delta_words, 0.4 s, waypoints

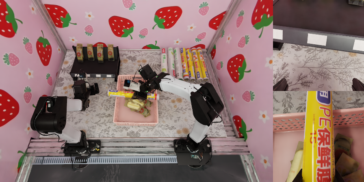R -24 781 441, -61 79 5, 11 2 99, 39. L -324 828 543, -10 52 85, 99 -1 12, 94. Camera 889, -1 86 51, 100 1 0

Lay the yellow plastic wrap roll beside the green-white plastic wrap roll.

R right 14 up 31 away 44 cw 9 tipleft 1 close 5 L right 0
